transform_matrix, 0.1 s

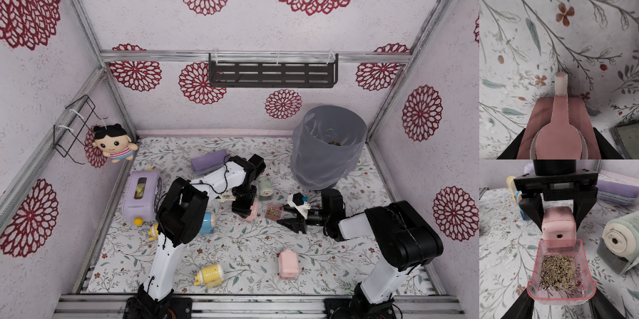R 293 -92 66, 24 91 -33, 96 -28 -6, 54. L 328 38 46, -3 -9 -100, 97 -26 -1, 56. Camera -131 59 879, 65 0 -76, 0 -100 0
right matrix: 0.150 0.958 0.245 0.293 0.301 -0.280 0.911 -0.092 0.942 -0.063 -0.331 0.066; gripper: 0.054
left matrix: 0.255 0.966 -0.031 0.328 0.962 -0.257 -0.092 0.038 -0.097 -0.006 -0.995 0.046; gripper: 0.056

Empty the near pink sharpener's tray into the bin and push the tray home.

right matrix: 0.324 0.893 0.311 0.301 0.236 -0.395 0.888 -0.110 0.916 -0.214 -0.339 0.125; gripper: 0.050
left matrix: 0.254 0.967 -0.034 0.328 0.963 -0.256 -0.088 0.038 -0.094 -0.010 -0.996 0.037; gripper: 0.045
